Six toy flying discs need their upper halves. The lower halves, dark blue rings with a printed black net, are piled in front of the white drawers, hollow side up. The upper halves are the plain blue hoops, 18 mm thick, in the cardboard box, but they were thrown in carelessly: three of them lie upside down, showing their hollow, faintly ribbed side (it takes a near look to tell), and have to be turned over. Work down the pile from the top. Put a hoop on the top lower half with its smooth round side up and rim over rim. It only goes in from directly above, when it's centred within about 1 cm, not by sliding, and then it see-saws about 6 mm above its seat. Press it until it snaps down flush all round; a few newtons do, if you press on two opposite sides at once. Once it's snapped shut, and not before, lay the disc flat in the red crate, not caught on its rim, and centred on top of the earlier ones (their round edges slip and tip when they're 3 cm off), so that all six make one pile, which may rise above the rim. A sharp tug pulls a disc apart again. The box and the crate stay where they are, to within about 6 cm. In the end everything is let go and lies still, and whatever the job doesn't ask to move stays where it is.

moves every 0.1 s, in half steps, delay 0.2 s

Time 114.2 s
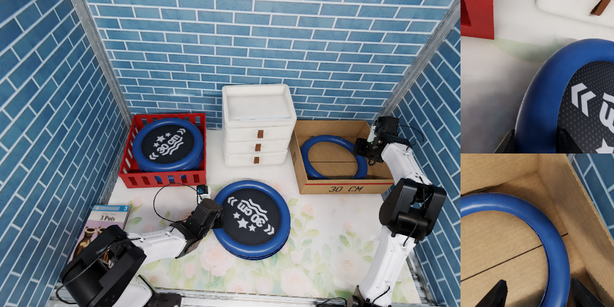C552 R645691402524581553592498461057 L493708346529567568594466493036

R501498508504494502500 L504464498504502496490
R500500506 L508470501506502494490
L510472503506502494490
L512474505508502493490
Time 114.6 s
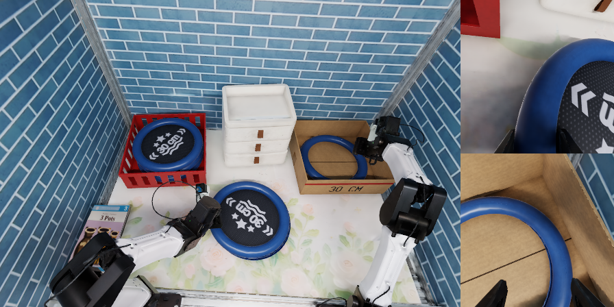C552 R645691404521580556593500465057 L492706345527570566595468494036

L512474505508502493490
L510474505507502491490
R502496500 L510476505507502491490
L510476505507502491490
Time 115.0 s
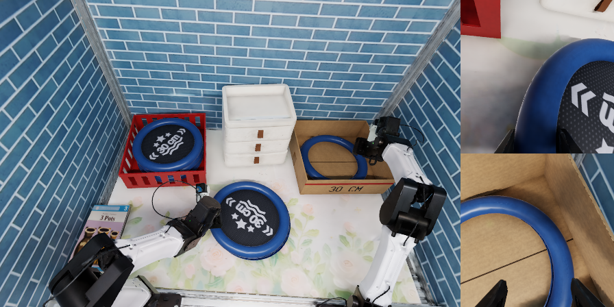C552 R645692404520581556594500465057 L492706345527570566595469494036

L510480505505502492490
L510486505504502494490
L510490505504502496490
L508492505
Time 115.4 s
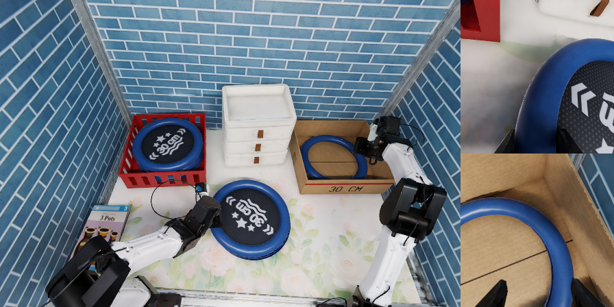C552 R645691404521580556594500465057 L492704345528569567594468494036

L508492503
L506496502
L504496502
hold
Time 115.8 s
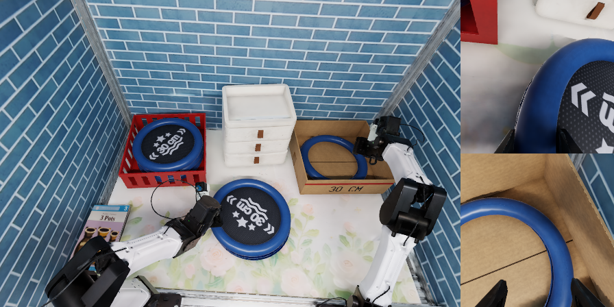C552 R645691404521580556594500465057 L493703346529567568594467493036

hold
hold
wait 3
R506506500500502494517 L496500494496500502490
R512510503501502488517 L491498491492500505490
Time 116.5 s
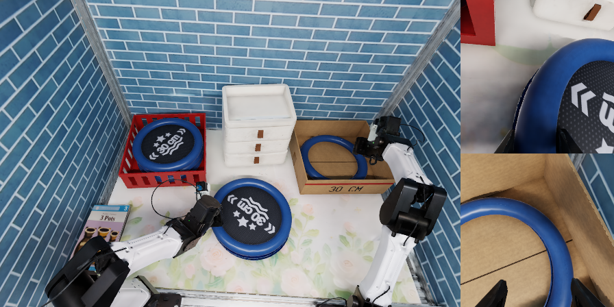C552 R645691404521580556594500465057 L494703346530567568594466492036

R520526503501502480509 L479478485490498507490
R526544500498502472500 L465462480489496509490
R530562494494502466500 L443430480489490509490
R532566496494500462500 L427412481487486511490
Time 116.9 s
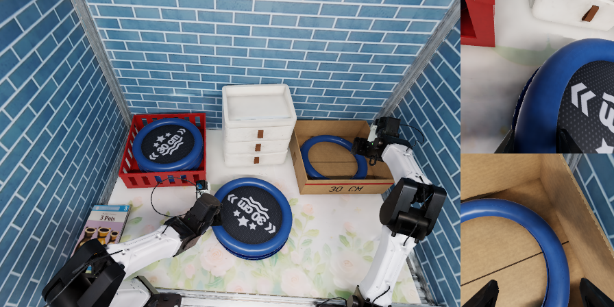C552 R648694404526580555593495464073 L493698345530567567594466492036

R526566498494500464500 L399406485489480509490
R518564499494500466500 L383412484489478509490
R512554501494498472500 L361442483487476509490
R506544502497498478500 L353462484486474507490
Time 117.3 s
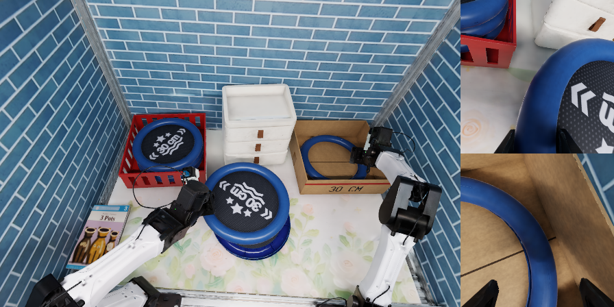C552 R652705401538578550591479464073 L482676347525563573593463500036

R504534502499498484500 L343478490488470505490
R502530500499500488500 L341482496492470503490
R500528500497498492500 L351486522496466500490
R498526498498498494500 L363486543500464500490
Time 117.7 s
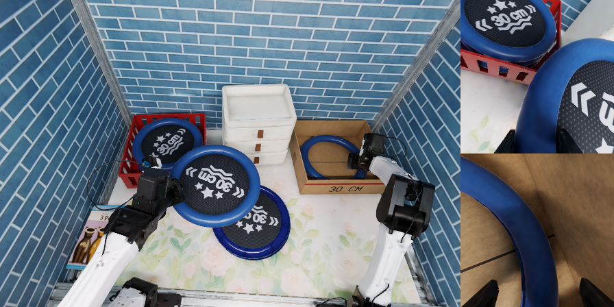C552 R653710401543576549589472465073 L454666348508563577591464521036

R496524496 L389500579500466498490
R496522496 L405508610502464498490
R496518496 L421516635504464498490
R496518496 L421516645508460497490
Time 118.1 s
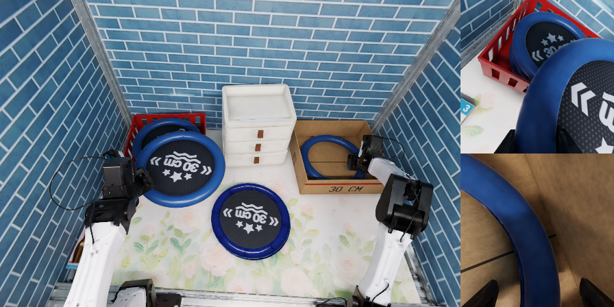C552 R654712401544575549589471466073 L433665357491565576584465541036

R496518494 L423518641510458497490
R496516494 L425520635510458497490
R496518494 L437530610510466497490
R496512496 L446540590508472499490
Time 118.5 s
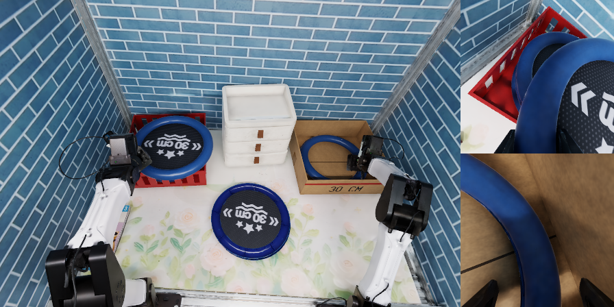C552 R654713401544575549589471466073 L426670377481566573578465551036

R496506500 L457546553504478500490
R496502502 L468544534502484500490
R496500502 L475530518502488498490
L479518509502490498490
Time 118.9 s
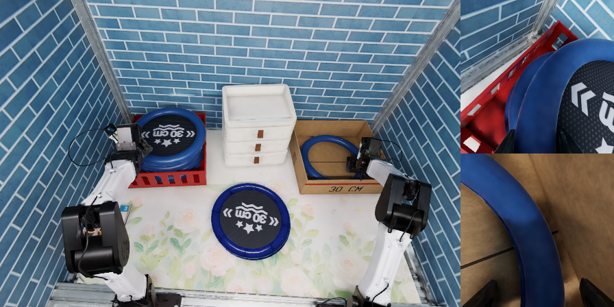C552 R653714401545575549589469466073 L420678391474565572573464559036

R498502498500500500460 L480514503500490498490
R500500498498500500460 L484514501500490498490
R500500500500500500469 L484514501498490498490
R500500500500500502488 L484516501498492498490
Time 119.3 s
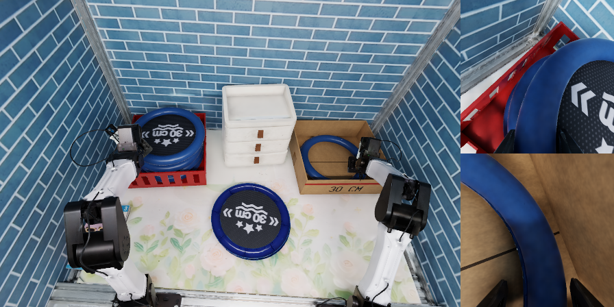C552 R653714401545575549589469466046 L420679392474564572572464559036

R500498500500500502489 L484514501498492500490
R500498500500500502489 L484516499498492500490
R498500500500500502489 L486514499498492500490
R498500498 L490508499
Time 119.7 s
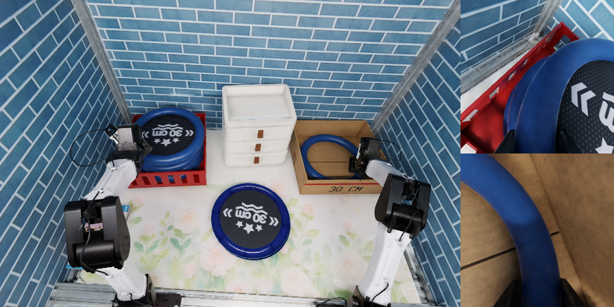C552 R653715401545575549589468467035 L419679393473564572572464559036

R500494498498500502490 L494502498
R498488498
R498478498
R500468500
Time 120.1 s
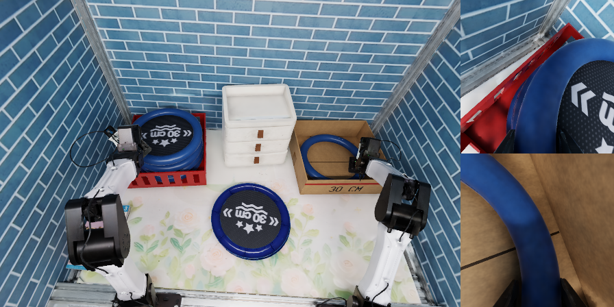C552 R653715401545575549589468467035 L418680392471565570570464562036

R500464502
R500458504
R500462506
R501464508
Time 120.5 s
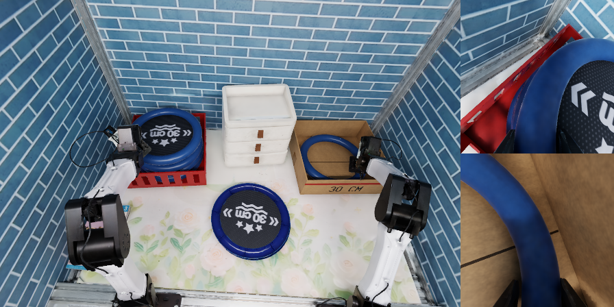C552 R653714400544577547589468467035 L417680392471564571570464562036

R503466508508500499490
R503466508508500499490
R503468508508500499490
R503468508508500499490
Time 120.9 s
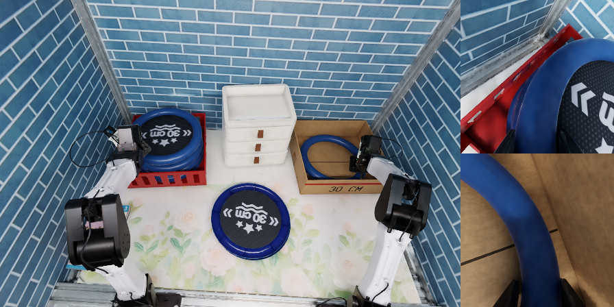C552 R653713400544577546589468468035 L417680392471564571570464562036

R503468508508500499490
R503468508508500499490
R503468508508502497490
R503470508506502498490
R502478506
R500488506
R500494504
hold
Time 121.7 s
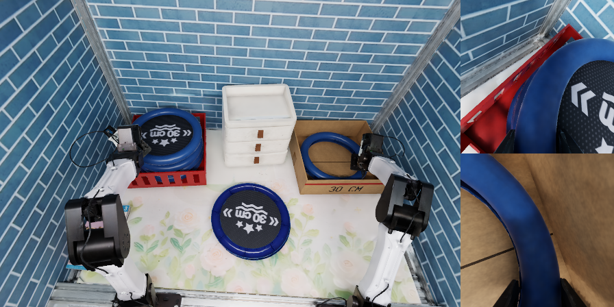C552 R653710401545576548589468467035 L417680392471564571570464562036

hold
hold
R500504498
R500504498
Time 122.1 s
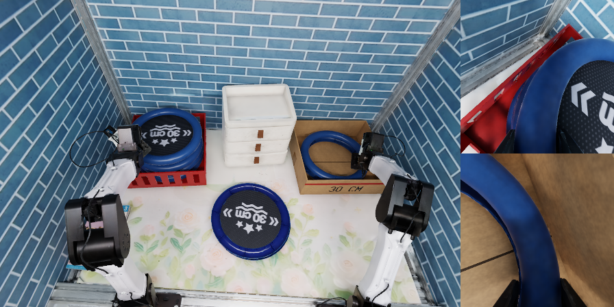C552 R653709401545575548589469466035 L417680392471564571570464562036

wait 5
R498498496 L501506508502500500490
R498494494496500502490 L501510516506500500490
R497478492 L502524526506500500490
R497458492494500502490 L500540532506500498490
R498428494 L502550532
R496406496498500502490 L504552528500500498490
R496392494 L503536520500500498515
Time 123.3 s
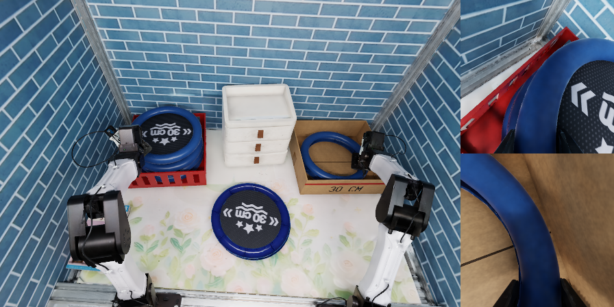C552 R653706400544577546589468467035 L417684396471563572570463561036

R493392492 L505524516502500498515
R487402483498498500490 L505514510502500498514
R482414473498498500490 L506520502
R471432450500496500490 L506524494490502497500
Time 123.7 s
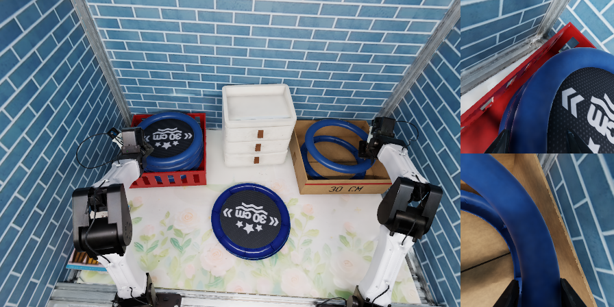C552 R653689402545575548589469466035 L417687398470561573569461561049

R464438438502494500490 L505526488486502497500
R452460407502492500490 L507508482484502497500
R443474396502490500490 L505488478482502497500
R432496382500488500490 L516456469482506499500
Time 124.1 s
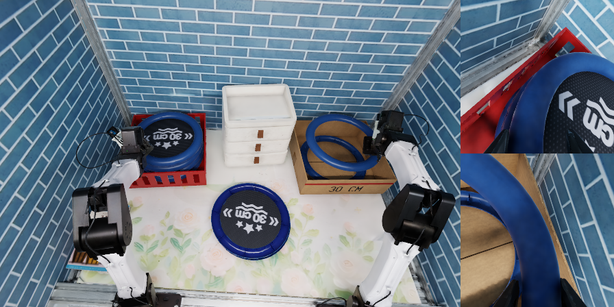C552 R648675392544575550589469467035 L417686399470561574569461560049

R424504385502488500490 L527430460484510501500
R411512396502488500490 L558428440482518505500
R402516408502492502490 L583440426481526509500
R387524427502494502490 L620476408473536514500
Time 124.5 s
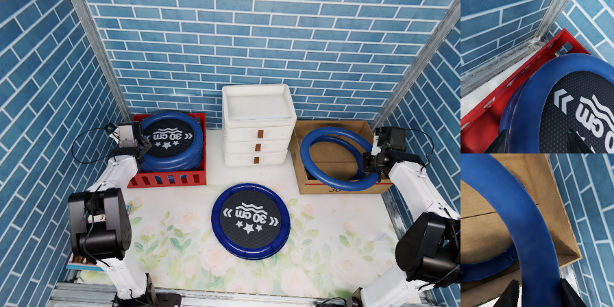C552 R635674370541576551591469473035 L418676396471562573570462560049

R380532438 L635508393467540518500
R372540444500498502490 L636536379461540521500
R372544444500500500490 L630544375459538523500
R374546442498502500490 L622546380464538524466
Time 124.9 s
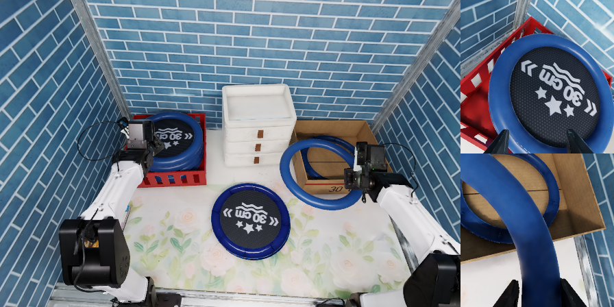C552 R612676359536575556593470480035 L440667384484564575583468545049

R374544444498504500490 L619550382466538526466
R378552448500504500490 L615564384466540526482
R384560449500504500490 L611574387466540528500
R393584451498504498490 L607584389466540528500
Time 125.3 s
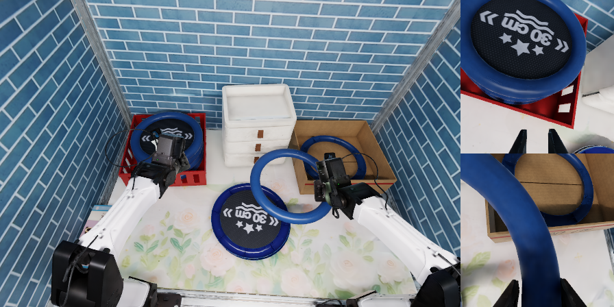C552 R586679352530574560595472487035 L465670369497571571594478526016

R399602455496504496490 L603586389468540530500
R417610461494504494490 L590580400472536528500
R434602468496504494490 L574578411474530528500
R461580479498504494490 L546570433476520526500
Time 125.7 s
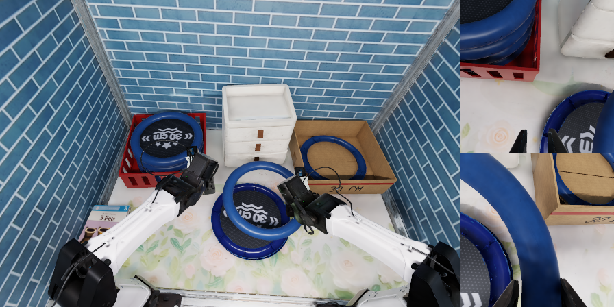C552 R567689345526575560596473492035 L484678356507577564599487505016

R477562483497502492490 L525562446479514523500
R497542490497504492490 L498546464485504521500
R508532495497504490490 L486534475489500517500
R514526497499504490490 L479532479489498517500
